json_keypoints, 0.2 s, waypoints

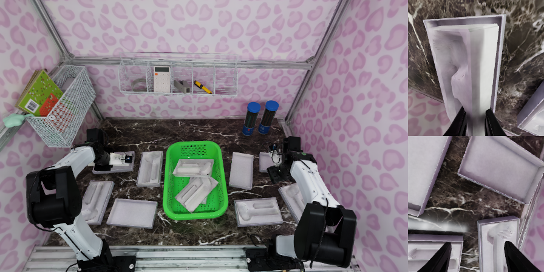R 286 -379 125, 29 -14 -95, 18 -97 19, 61. L 414 381 77, 38 14 -92, -93 1 -38, 21. Camera -109 -32 876, 64 -4 -77, -5 -100 1
{"right": {"points": [251.4, -362.2, 239.0, 278.5, -339.5, 117.3, 292.8, -417.9, 133.0]}, "left": {"points": [368.8, 364.0, 187.3, 395.0, 380.8, 69.7, 432.7, 380.4, 85.1]}}

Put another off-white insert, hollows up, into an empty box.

{"right": {"points": [251.2, -362.2, 239.0, 278.3, -339.0, 117.3, 292.7, -418.5, 133.2]}, "left": {"points": [371.4, 363.6, 181.7, 414.0, 378.6, 70.0, 432.0, 378.7, 78.7]}}
